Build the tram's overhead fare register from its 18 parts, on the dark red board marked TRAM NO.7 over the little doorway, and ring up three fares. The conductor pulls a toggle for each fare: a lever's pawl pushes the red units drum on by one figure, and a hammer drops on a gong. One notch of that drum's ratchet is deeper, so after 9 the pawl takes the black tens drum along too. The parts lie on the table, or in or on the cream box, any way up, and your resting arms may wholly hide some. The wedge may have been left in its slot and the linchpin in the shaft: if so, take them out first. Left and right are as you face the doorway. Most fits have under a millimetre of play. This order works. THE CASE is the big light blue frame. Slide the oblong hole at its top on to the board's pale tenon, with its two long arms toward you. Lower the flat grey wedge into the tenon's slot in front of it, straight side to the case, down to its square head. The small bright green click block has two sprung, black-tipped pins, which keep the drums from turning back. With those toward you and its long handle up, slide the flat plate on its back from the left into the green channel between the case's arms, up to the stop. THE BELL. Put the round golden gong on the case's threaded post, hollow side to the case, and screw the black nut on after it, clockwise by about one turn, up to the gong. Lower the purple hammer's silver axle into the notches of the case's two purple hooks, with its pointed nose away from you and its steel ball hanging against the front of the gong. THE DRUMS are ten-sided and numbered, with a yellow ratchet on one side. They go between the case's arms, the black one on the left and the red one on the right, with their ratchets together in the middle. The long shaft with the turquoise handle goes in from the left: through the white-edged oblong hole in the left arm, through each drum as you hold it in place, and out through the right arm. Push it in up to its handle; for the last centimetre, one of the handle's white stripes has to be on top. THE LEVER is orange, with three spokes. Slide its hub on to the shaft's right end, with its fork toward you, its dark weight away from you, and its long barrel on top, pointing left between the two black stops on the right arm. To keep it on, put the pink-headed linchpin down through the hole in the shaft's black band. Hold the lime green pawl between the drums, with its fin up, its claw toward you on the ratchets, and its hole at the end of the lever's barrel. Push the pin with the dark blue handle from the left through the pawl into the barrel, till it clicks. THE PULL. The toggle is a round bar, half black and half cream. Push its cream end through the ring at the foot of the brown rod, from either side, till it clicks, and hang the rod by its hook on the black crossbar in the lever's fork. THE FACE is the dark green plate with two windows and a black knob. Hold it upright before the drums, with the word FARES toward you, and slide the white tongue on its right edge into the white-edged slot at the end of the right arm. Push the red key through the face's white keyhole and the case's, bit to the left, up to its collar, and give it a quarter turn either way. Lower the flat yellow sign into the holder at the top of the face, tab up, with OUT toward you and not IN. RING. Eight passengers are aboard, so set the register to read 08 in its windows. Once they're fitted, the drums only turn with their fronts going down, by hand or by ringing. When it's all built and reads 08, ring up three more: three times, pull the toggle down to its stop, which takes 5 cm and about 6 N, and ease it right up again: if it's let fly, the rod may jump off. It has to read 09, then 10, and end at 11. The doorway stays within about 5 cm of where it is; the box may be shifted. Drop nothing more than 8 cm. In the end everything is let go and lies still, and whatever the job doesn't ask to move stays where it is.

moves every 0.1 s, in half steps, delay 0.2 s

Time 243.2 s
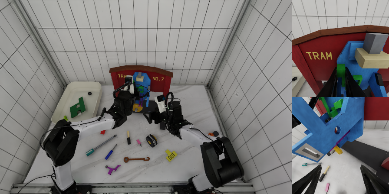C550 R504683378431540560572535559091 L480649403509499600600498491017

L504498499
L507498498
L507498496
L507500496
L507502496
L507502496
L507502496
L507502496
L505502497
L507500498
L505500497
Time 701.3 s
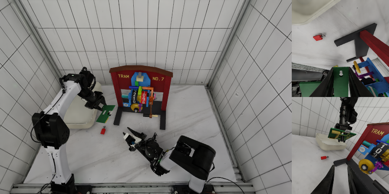C550 R473681347428495569564458564028 L439681379543590501539480590031

L543508441471476492490
L535510448473478492490
L533510457477480494490
L526508466483484495490
L521506469485486496490
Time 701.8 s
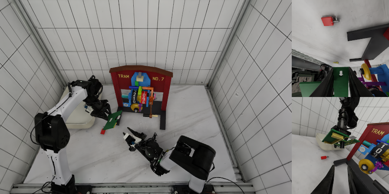C550 R473681347428496569564457564028 L447687368545588488528499596031

L518500472487488494490
L514490479493490494490
L513490483495492495490
L513488485497494495490
L513490483497496495490
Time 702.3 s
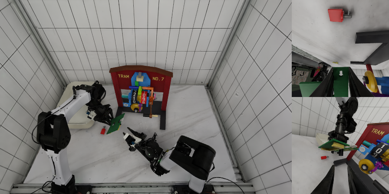C550 R473681347428496569564457564028 L450693364546587483521508597031

L513492483497496495490
L513492483
L513490485497498495490
L510484486
L508480488
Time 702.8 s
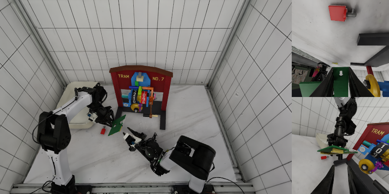C550 R473681347428496569564457564028 L451696363547587482519510598031

L506480487
L506480485
L506480485
L504482487
L503484488
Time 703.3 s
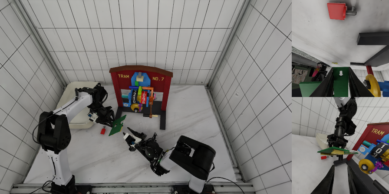C550 R473681347428496569564457564028 L452696363548586482519509598031

L501492490
L500498492
L499502496
hold
hold
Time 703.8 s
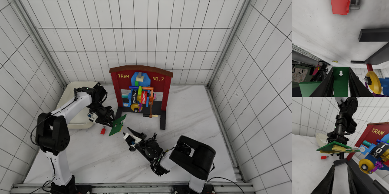C550 R473681347428496569564457564028 L453693362549585482519510598031

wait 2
R498500501
R497500503
R496500505
R495498505501500502500
R494496507
R492490506
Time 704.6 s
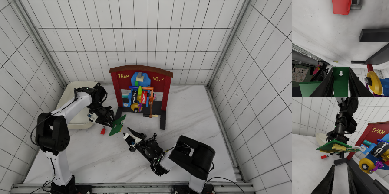C550 R473682347428496569563457564028 L453693361549585482519510598031

R492482508505500505500
R490476507506498508500
R490478507506498508500
R490478507506498508500
R485474510506498508500
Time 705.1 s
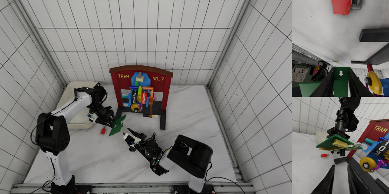C550 R473684348428499569563457565028 L453693361549585482519510598031

R479470515508498508500
R474470518506498508500
R474474520506498508500
R480478513505498505500
R482486514
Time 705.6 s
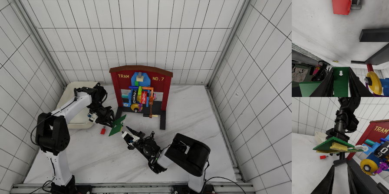C550 R471683350428497569563457564028 L453693361549585482519510598031

R482486512
R479486515
R485488510
R485490510
R482490512
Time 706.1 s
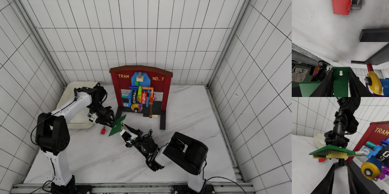C550 R468682352428495569564457564028 L453693361549585482519510598031

R482490512
R487488509
R491490504
R493490502
R493490502
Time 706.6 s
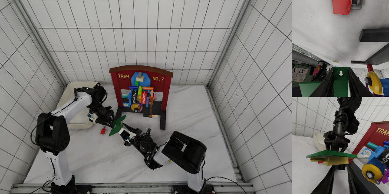C550 R467682354428495569564457564028 L453693361549585482519510598031

R493490502
R493490502
R495492503
R498496501
hold
hold
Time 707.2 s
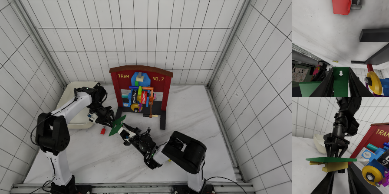C550 R466681354427494568564457564028 L453693361549585482519510598031

hold
R500500500500500500472
R500500500500500500472
R500500500500500500487
R500500500500500500487
R500500500500500500487
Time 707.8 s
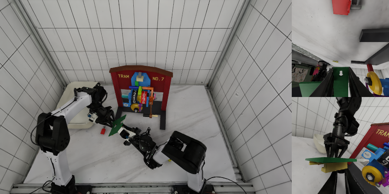C550 R466681354427494568564457564014 L453693361549585482519510598031

hold
hold
hold
hold
L500500500500500500514
L500500500500500500512
L500500500500500500511
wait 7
L488486505
L479470509
L469452506508504502500
L457440505514510502500
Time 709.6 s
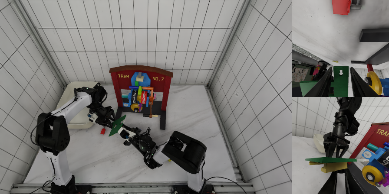C550 R466681354427495568564457564014 L453693361549585482519510598042

L459454491522520504500
L466460480533528507500
R501498498495500503490 L472470475542534507500
R501496496491502504490 L472484474545536508500
R501496496486502506490 L475496485549536510500
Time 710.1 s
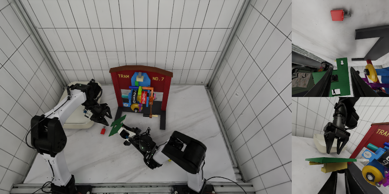C550 R466681354427495568564457564014 L447686361547587487527500596042

R504494495481502509490 L477504494551538512500
R507486496475504514490 L479506502553538513500
R510478494470506517490 L479506507554538513500
R510478494463508521490 L481508509556538514500
R512482495457510521490 L482508512558538516500
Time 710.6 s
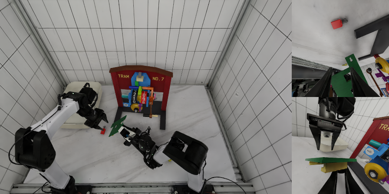C550 R466683354427499569564462567014 L442687355541591497544482588042

R513488497450512523490 L483508516558538516500
R515488500447514525490 L484510520557538518500
R514486502445516524490 L483512524557538520500
R516488502445516524490 L484512527559538520500
R520488503445518524490 L486510529559536520500
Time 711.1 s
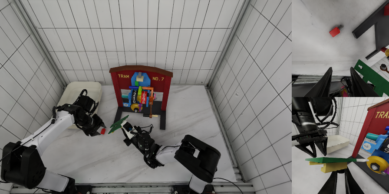C550 R467679354431508572571489570014 L438692351535593514565465567042

R523488506445522524490 L485510533560536523500
R525488507445522524490 L487508538560536523500
R527486508447524525490 L487508540561534525500
R529484508452524524490 L488506542561534525500
R531484509452526522490 L488504542561532527500
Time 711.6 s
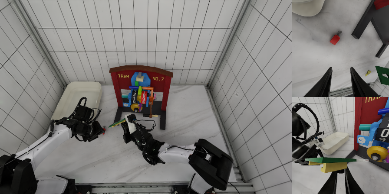C550 R469676355436520574576520561014 L435699349530591530582459541042

R532482511454528523490 L489500547563530528500
R538478513456528523490 L490498549563530528500
R540476513458530524490 L492494550561528527500
R542476514459530522490 L494490550559526527500
R542476514461530522490 L495484548560522525500
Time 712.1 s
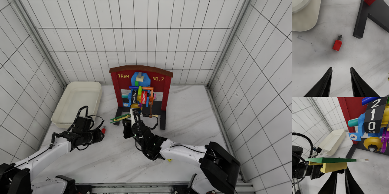C550 R471673356441531574579543545014 L433706349525586545592465517042

R542476514463530523490 L495482546558520524500
R544478512465530521490 L495476546556518524500
R542478512467530520490 L497472547554516523500
R540478513469528521490 L498468545552514521500
R540478513472528519490 L499470541548512520500
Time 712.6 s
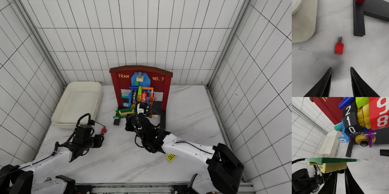C550 R477670360449542575577562518014 L431713351520577561598479494042

R536480520477524516490 L498468539545510517500
R529484523482518512490 L500468537540508513500
R523490523485514508490 L501468535534506512500
R514498518488508505490 L502466532531504509500
R506506514491504502490 L503468528527502508500
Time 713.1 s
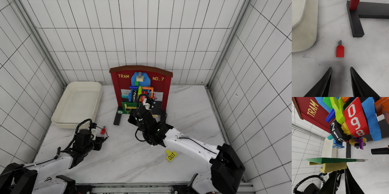C550 R482666365455547576571570499014 L430714352518568572598491484042

R504506514494502500490 L501470525526502505500
R504502516 L502472523522500504500
R503496518 L500474523522500504500
R504494516 L500474521520500503500
R504494509 L500476521518500503500
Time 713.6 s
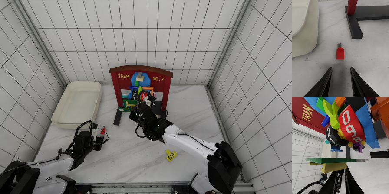C550 R482667368456549575570571494014 L430714353517563575598496481042

R503494503 L503474519516500502500
R502494501 L503474519516500502500
R502494501 L501474519515500500500
R504494501 L501474519515498500500
R504498499 L501478517513498499500
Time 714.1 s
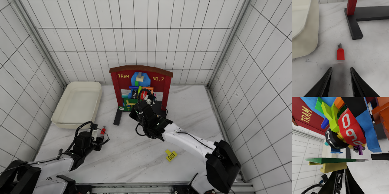C550 R483667370456550575570572494014 L430714354517562577598498480042

L501484513508498500500
L500490506
L501496502
L501496502
hold
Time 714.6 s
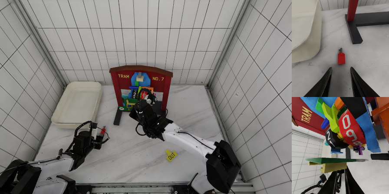C550 R483667370456550574570571493014 L430711356516557580598500481042

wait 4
L503506511
L503512519
L505518528
L509512534
L509504536507500496500
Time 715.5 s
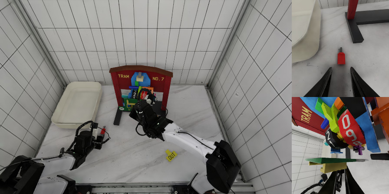C550 R483667370456550574570571493014 L430714356515559579598500481042

L509498536508500494500
L505494528508500494500
L504494524507500496500
L504498522505500497500
L506502522
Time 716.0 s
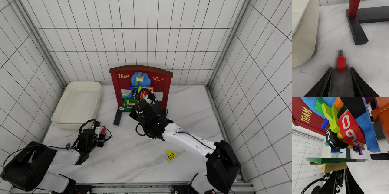C550 R483667370456550574570571493014 L431717361515559579598501481042

L503502518
L503502518
L502504515
L502504515
L501500511
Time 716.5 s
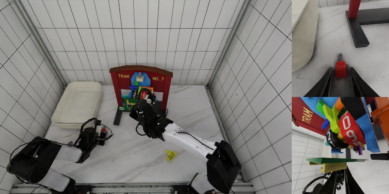C550 R483666370456550575570571493014 L432718364515558580598501481042

L500498506
L499498504
L499500504
hold
hold
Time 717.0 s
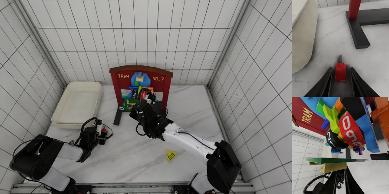C550 R483666370456550575570571493014 L432718365515558580598501482042

hold
hold
hold
L500500500501502498460
L500500500500502500460
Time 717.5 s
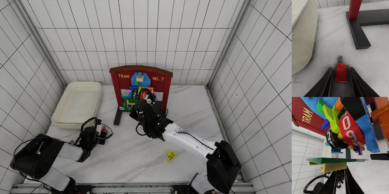C550 R483666370456550575570571493014 L432718365515557580598500481042

L500500500500500500478
L501500498500500500478
L501500498500500500478
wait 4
L501488498
L501474498
L501458498
L502448501
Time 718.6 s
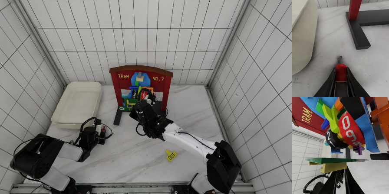C550 R483666370456550575570571493014 L432718365516557580598500481023

L515440498496498501490
L525438492489496501490
L541432487485494502490
L544430485482488503490
L547432480478484506490
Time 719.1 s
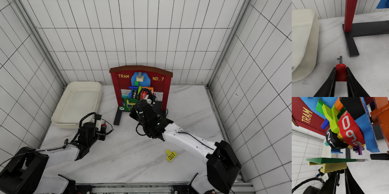C550 R483666370456550575570571493014 L437703367519554582598499479023

L544434477475482508490
L542428476475480508490
L540424476476478510490
L532436476476478510490
L523454477476478512490
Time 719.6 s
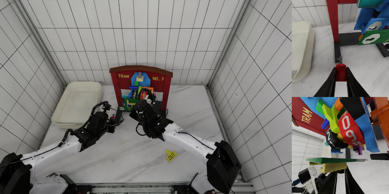C550 R483666370456550575570571493014 L453683367519558579598496480023

L506476477477478514490
L500482479482480514490
L488496482486484513490
L480506488490488512490
L477510492493490510490
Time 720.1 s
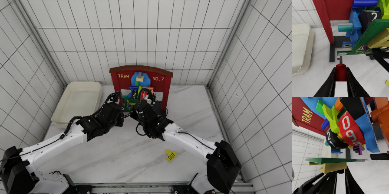C550 R483666370456550575570571493014 L463670365514564575599496486023

L481508495496492507490
L485504496498492506490
L486500498499492504490
L488500499499494504490
L494498498
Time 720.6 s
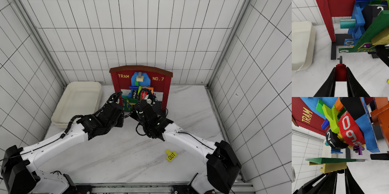C550 R483666370456550575570571493014 L461671364509567573599498489023

hold
hold
hold
hold
hold
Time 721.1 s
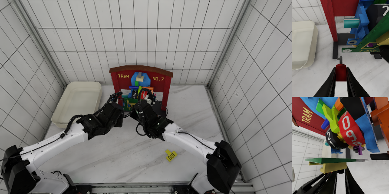C550 R483666370456550575570571493014 L460671364507568573600500491023

hold
R500498508
R502498515
R502498515
R498498516
R491496516
R489496518500498500490
R488496520
R486496519
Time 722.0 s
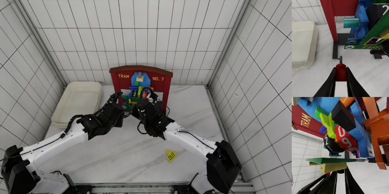C550 R486666372458550576570571492014 L460671364507568573600500491023

R486496519
R488496520
R493496519
R493494517
R492496512
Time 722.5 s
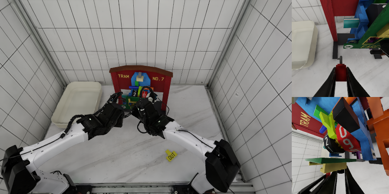C550 R485666373457550575570571493014 L460671364507568573600500491023

R492496512
R493498509
R493500502
R496500499
hold
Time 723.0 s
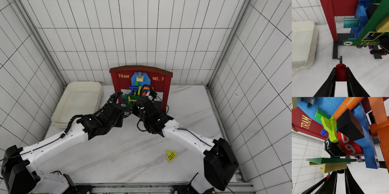C550 R485666375457550576570571493014 L460671364507568573600500491023

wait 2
R500500500
R502502501
R504502499
R506504500498502499490
R508504500
R508502500
R508502500
R510502501
R511502499
R511504499
R513504499
R513504499
R513502499
R513502497
R515502498
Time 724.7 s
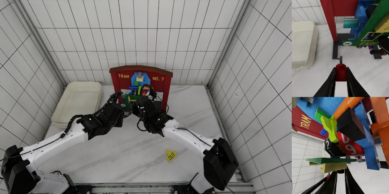C550 R484666375457550575570571493014 L460671364507568573600500491023

R515502498
R517502499
R519502497
R521502498
R524502496
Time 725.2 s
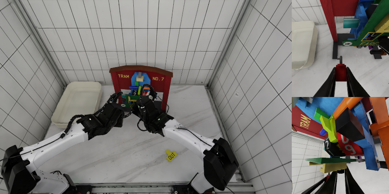C550 R485666375457550575570571493014 L460671364507568573600500491023

R521502498
R519502499
R513502497
R509500496501502498490
R511500497
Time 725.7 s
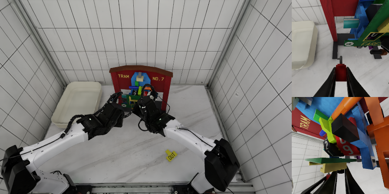C550 R486666375456551574570571492014 L460671364507568573600500491023

R511500497
R511500497
R511500497
R511500497
R509500498
R507500498
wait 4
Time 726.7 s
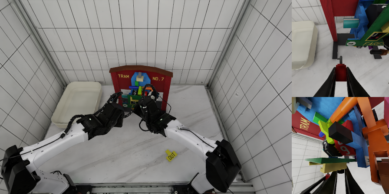C550 R487666374458551575570571492014 L460671364507568573600500491023

hold
R498502499 L501500502
R500500500 L503500503498500501490
R502500499 L507498506
L507500504495500503490
R502500499 L512504503
R504500499 L515506504495500503490
R502498499 L519508505
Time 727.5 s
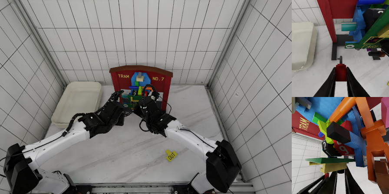C550 R488666374458551575571570492014 L462670365507567573600499491023

R502498501 L521508508
L519506507
L517504507
L511504505
L504504507
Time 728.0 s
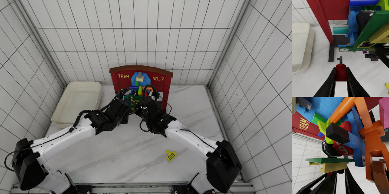C550 R488666374458551575571570492014 L467670367508568573599499490023

L499506510499496504490
L497506510499496504490
L497506512499496504490
L496504507
L495502505
